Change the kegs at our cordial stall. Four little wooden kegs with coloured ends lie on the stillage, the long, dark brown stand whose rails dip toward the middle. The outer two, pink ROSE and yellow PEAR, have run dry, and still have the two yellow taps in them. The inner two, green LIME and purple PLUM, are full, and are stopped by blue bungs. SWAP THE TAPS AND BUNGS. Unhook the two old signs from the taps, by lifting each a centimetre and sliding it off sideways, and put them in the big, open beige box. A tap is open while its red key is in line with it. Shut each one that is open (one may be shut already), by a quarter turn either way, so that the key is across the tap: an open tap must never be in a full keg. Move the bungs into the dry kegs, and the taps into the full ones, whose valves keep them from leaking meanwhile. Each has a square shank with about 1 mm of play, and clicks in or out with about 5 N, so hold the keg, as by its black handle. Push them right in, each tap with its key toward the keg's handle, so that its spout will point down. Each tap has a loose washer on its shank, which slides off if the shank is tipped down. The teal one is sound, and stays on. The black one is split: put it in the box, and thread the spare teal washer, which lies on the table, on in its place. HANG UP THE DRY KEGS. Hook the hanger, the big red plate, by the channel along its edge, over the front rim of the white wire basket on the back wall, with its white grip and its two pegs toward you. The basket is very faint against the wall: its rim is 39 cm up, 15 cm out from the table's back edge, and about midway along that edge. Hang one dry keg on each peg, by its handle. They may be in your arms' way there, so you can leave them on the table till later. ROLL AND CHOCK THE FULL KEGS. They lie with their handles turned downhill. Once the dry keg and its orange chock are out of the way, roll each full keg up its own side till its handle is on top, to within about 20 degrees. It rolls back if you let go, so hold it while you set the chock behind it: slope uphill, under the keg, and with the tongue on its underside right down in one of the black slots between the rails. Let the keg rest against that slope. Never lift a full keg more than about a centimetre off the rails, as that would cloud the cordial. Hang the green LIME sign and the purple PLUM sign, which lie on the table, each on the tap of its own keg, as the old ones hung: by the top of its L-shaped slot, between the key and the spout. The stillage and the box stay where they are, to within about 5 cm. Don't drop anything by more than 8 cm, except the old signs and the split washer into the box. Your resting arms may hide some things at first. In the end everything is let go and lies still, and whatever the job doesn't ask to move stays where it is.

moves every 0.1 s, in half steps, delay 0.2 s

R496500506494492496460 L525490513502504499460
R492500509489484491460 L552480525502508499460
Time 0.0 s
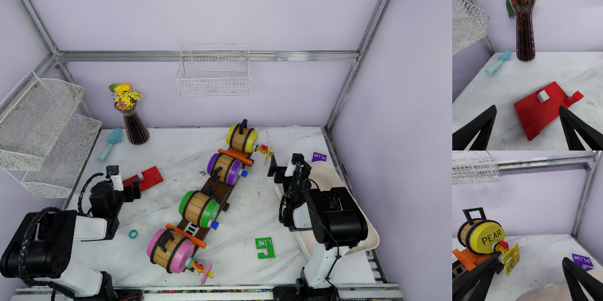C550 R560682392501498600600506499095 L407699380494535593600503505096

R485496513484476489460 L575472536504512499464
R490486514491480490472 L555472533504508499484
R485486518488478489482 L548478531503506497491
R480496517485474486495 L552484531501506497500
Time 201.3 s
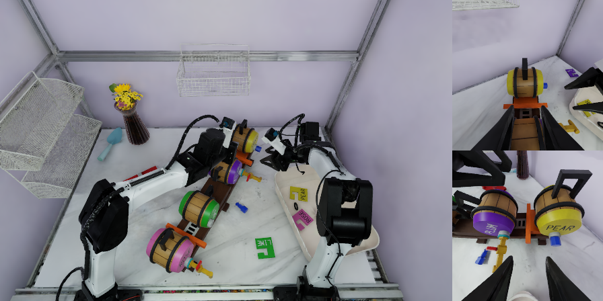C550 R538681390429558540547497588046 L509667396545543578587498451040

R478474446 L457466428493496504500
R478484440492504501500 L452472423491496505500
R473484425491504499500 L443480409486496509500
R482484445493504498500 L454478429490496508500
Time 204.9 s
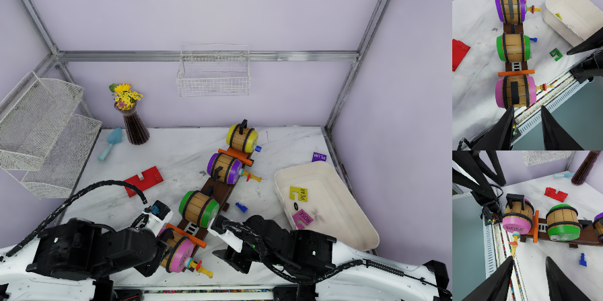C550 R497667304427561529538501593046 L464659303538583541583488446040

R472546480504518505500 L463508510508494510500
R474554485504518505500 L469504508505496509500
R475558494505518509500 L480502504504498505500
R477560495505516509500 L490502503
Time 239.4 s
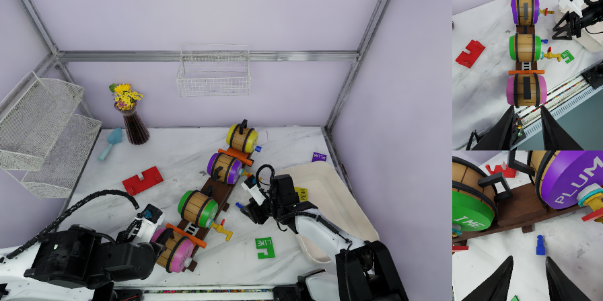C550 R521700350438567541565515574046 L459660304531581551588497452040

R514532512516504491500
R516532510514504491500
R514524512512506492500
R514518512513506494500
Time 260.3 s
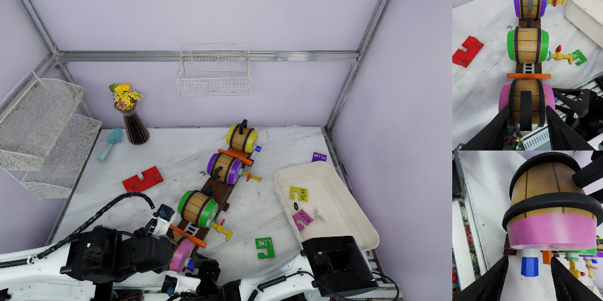C550 R477696301451549572534434567061 L462671309525582552590500456055

R595476513497500505507 L459418516496484501489
R580474526500504506500 L453440530497482505493
R574476533499502504500 L452456539492482509500
R574484539500500500500 L452468547490484509500
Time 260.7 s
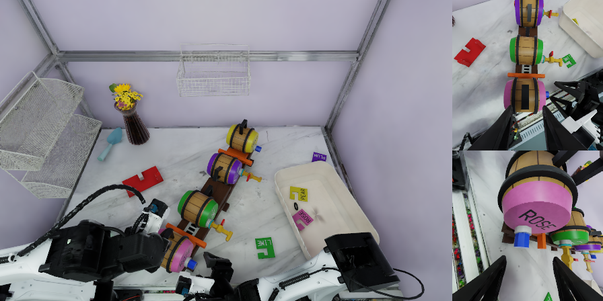C550 R486693300449549571535437569068 L461659308528581551591495459045

R568490535 L461474542490486509500
R566486535499496496500 L468482542490490508500
R564488536498494494500 L467488547487490506500
R559498531498494494500 L470490543490492503500
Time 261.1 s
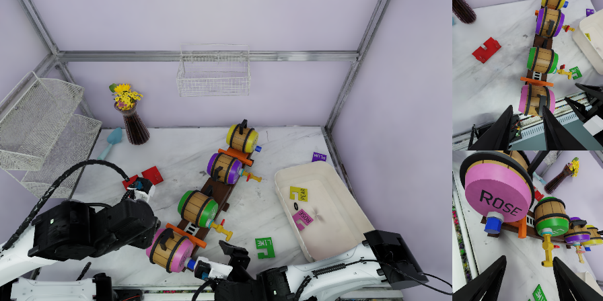C550 R496687306447546571541440569068 L454653317520583552596494473044

R557496532498492494500 L473496547490492503500
R555498534496488493500 L474504550490492501500
R553502533496490493500 L478502554491490499500
R541500522496488495500 L479510559492490496500
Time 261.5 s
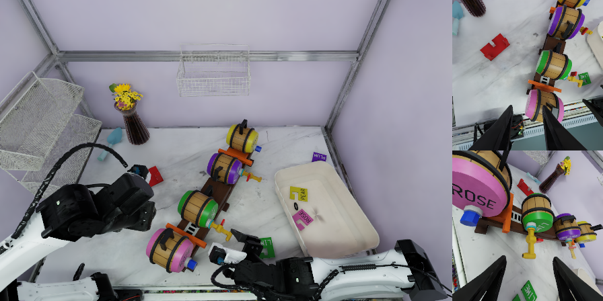C550 R505682314446545571544443569068 L448654325511587548599496484044

R527508510496484493500 L482516561494490496500
R525514511495484491500 L478524568494486496500
R516512505496486495500 L487520551497492497500
R511508503497486497500 L489532550495492497500
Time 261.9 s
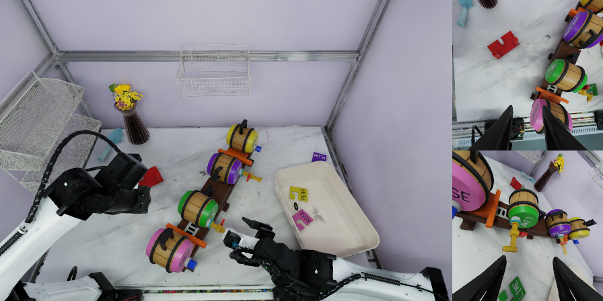C550 R513678321446545571546445570068 L442657335506590544600496496044

R510506505495486497500 L486538553495490497500
R516500511496488499500 L479548566492486496500
R511498507498488501500 L486538553495490497500
R503492503499486503500 L488538552497490497500
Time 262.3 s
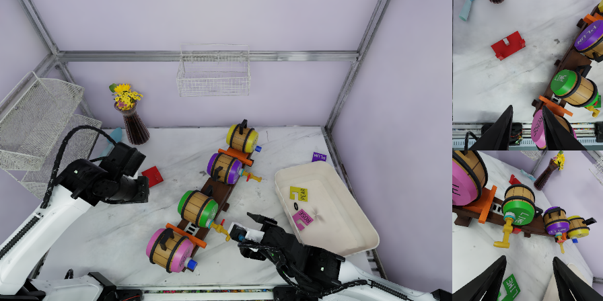C550 R517678324446547570545445571068 L439663343502591541600495506044

R502488506497486505500 L486542553497488497500
R508482512498488507500 L478552562495486497500
R502480508500488506500 L483544552495488497500
R497478505501484508500 L485544551497488497500
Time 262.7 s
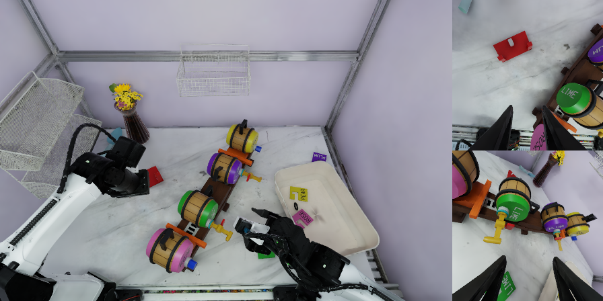C550 R521678329446548569545447572068 L434671353498593536598495517044

R499480509500484506500 L484544554497488497500
R504478518499486509500 L476556562495484497500
R497480511500486506500 L480546549496486499500
R493476511501484508500 L483544550497486497500
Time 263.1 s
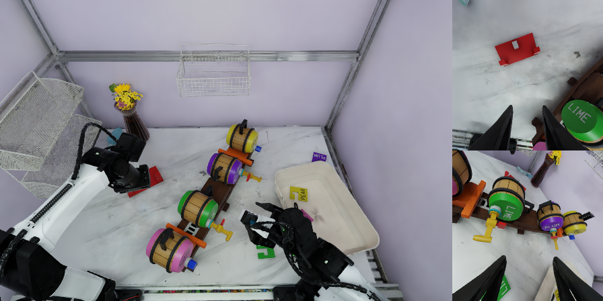C550 R523676332445548568546449573068 L431678359496594533597495524044

R495472518501484510500 L479542553497484497500
R501468529502486512500 L472554564495480497500
R499470521503488510500 L480540555497482497500
R492466528504484513500 L482532561499482498500
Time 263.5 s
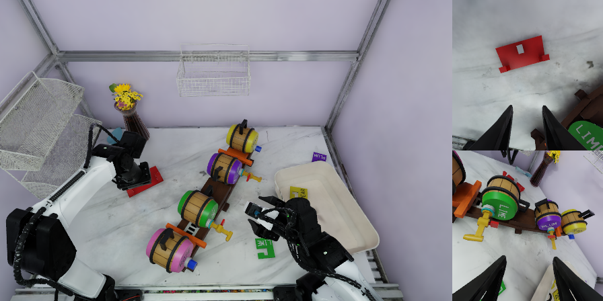C550 R527675337444549566547453575068 L426689368493596526594498533044

R494460540502484514500 L479526566501480497500
R502456558503486516500 L472534576499478496500
R495460542504484513500 L476532556497482497500
R488458542505482515500 L476530556495480497500
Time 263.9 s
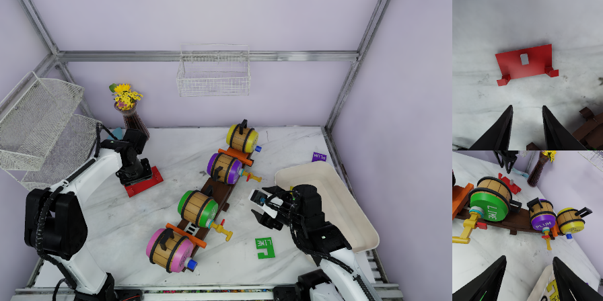C550 R529673344441549564548457576068 L424695375491597524591498541044

R486458549506482517500 L476526561495478497500
R493454568504486520500 L469532571493474498500
R491458576502486520500 L474528542491480499500
R485462576500486519500 L485516511492488501500
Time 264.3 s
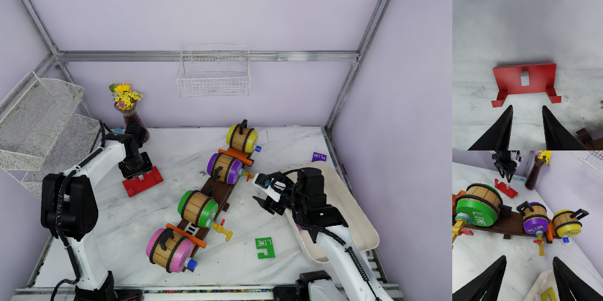C550 R530670356436547561549463579068 L419701388490597521586498551044

R481456576502486520500 L496502493494496500500
R482462548506488517500 L498494494
R482470548502490518500 L499494496
R482474554498490520500 L499494496
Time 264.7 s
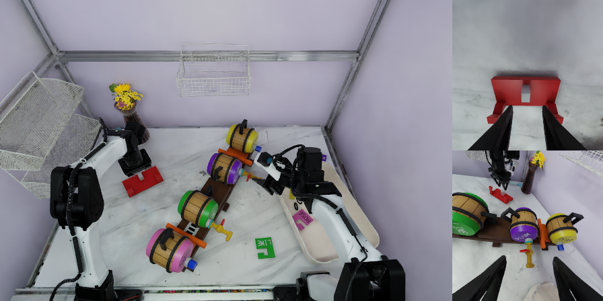C550 R530667368432545558548468581068 L417704390489598518583499556044

R481472576494490521500 L499494496
R483476558497492518500 L499498498
R482478554495492518500
R481480557494492521500
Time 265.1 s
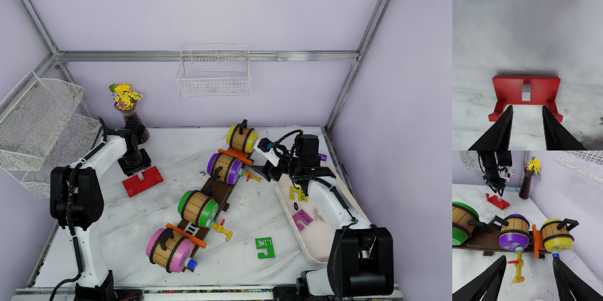C550 R528666379428542555549473583068 L417703390489598518583499556044

R481482576493492523500
R485486556494492519500
R488488554492492520500
R492486559492492521500
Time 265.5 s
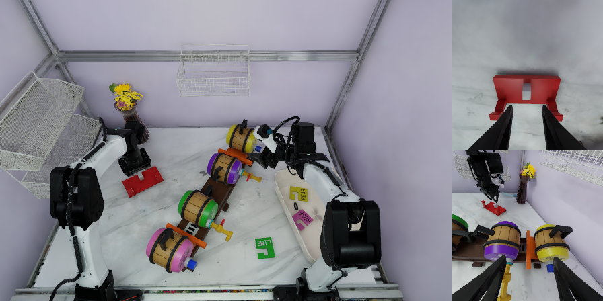C550 R526665391424538553549480585068 L417703390489598517583500556044

R493490570491492524500
R494496552490492520500
R500498540490490520500
R504492530491490518500
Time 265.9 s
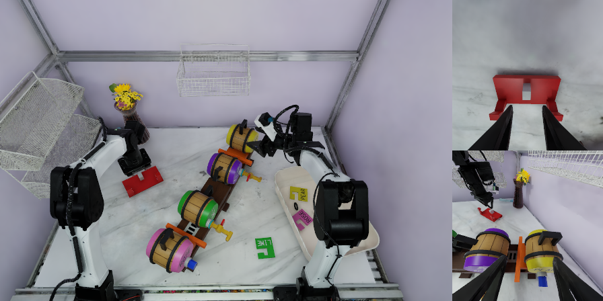C550 R526665403421534551549487586068 L417703390489598517583500556044

R509494527493492517500
R507500521492492515500
R502502514492492513500
R500498513494492513500
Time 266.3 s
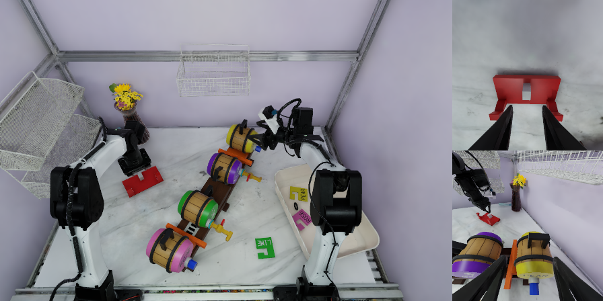C550 R529665410418529549549493587068 L417703390489598517583500556044

R501496508495492510500
R500496506495492510500
R502498508495494510500
R500502506492494509500
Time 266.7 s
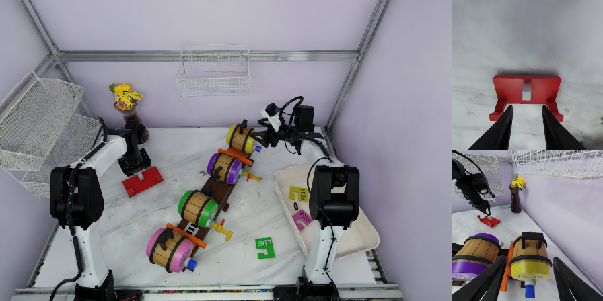C550 R530665413416527547548496588068 L417703390489598517583500556044

R499504503492494509500
R497502499494494506500
R496500493496494506500
R496500493496494506500
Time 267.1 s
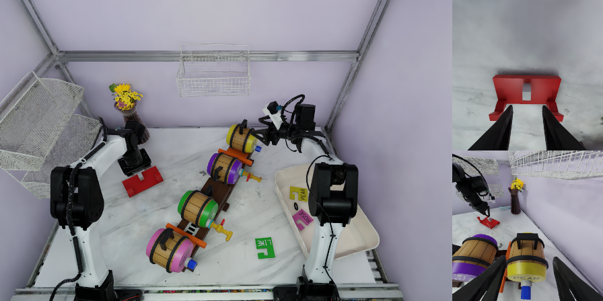C550 R531666415415526547548498588068 L417703390489598517583500556044

R496502493496496506500
R494502494495496504500
R496502495497496503500
R496502495
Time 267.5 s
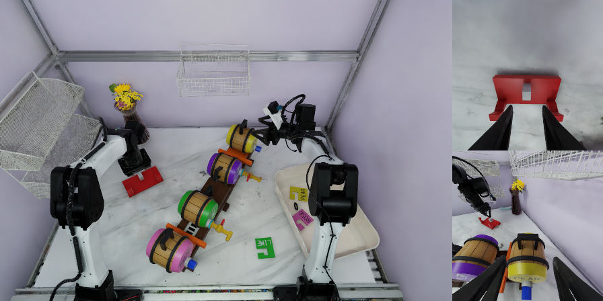C550 R531665415415525546547499588068 L417703390489598517583500556044

R497502497
hold
hold
hold
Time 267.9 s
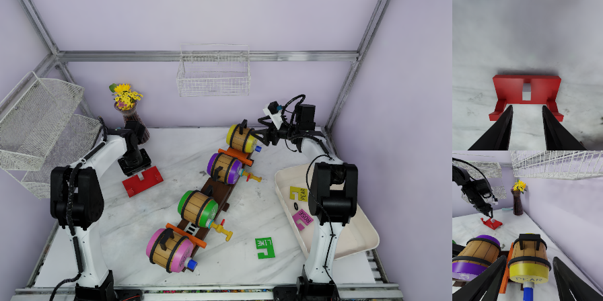C550 R530665415414525544546500589068 L417703390489598517583500556044

L497518503
L493532504501502502500
L495534504
L494540500
L494538500
L492538501501504502500
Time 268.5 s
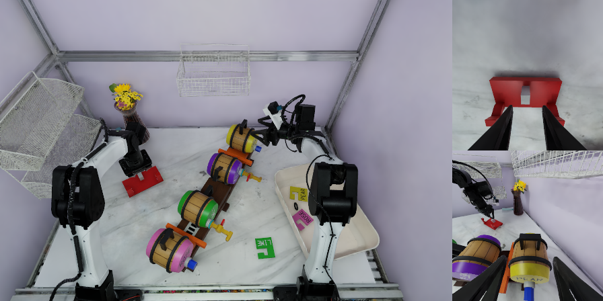C550 R530666415414525544546500589068 L417706391489598518583500556044

L491532499
L491530499
L492528501
L492528501
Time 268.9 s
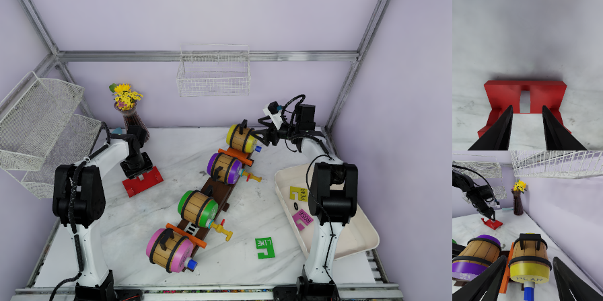C550 R530666415414525544546500589068 L417710391489598518583499556044

L493530498
L492526496
L494522494
L494516494
